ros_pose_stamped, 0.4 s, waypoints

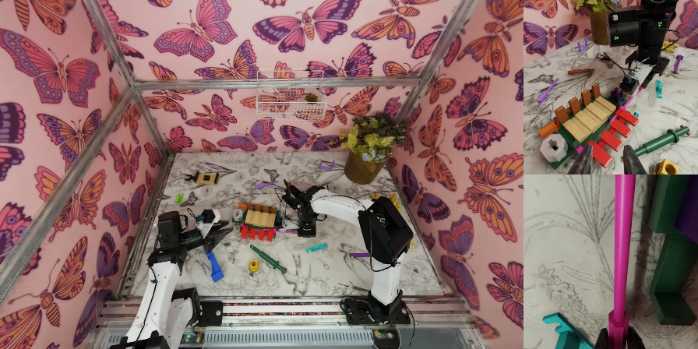R 266 -103 34, -3 -10 -100, 99 -10 -2, 12. L 225 186 184, 48 -84 -27, -87 -50 0, 28. Camera -120 61 885, 63 1 -78, -1 -100 -2
right_pose: {position: {x: 0.2664, y: -0.1032, z: 0.0342}, orientation: {x: 0.741, y: 0.670, z: -0.042, w: 0.027}}
right_gripper: {position: 0.0115}
left_pose: {position: {x: 0.2246, y: 0.1861, z: 0.1840}, orientation: {x: 0.690, y: -0.400, z: 0.521, w: 0.304}}
left_gripper: {position: 0.0281}

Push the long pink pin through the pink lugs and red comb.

right_pose: {position: {x: 0.2791, y: -0.0688, z: 0.0382}, orientation: {x: 0.734, y: 0.679, z: 0.016, w: -0.007}}
right_gripper: {position: 0.0096}
left_pose: {position: {x: 0.2245, y: 0.1859, z: 0.1842}, orientation: {x: 0.690, y: -0.400, z: 0.521, w: 0.304}}
left_gripper: {position: 0.0269}
